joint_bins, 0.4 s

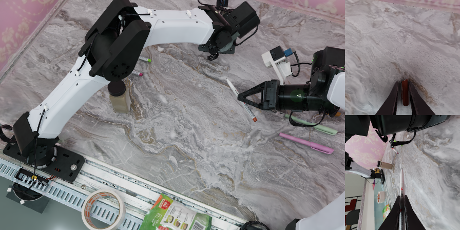R joints 8 101 59 -38 -61 -15, 293 -111 106, -5 87 -49, 47 -41 -78, 9. L joints -38 146 119 -37 -30 -45, 507 21 15, 61 18 -77, 27 -96 -1, 20. Camera -84 -78 703, 40 16 -90, 38 -93 0

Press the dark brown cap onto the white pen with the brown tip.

128 128 128 128 128 128 0 128 124 133 120 127 127 0
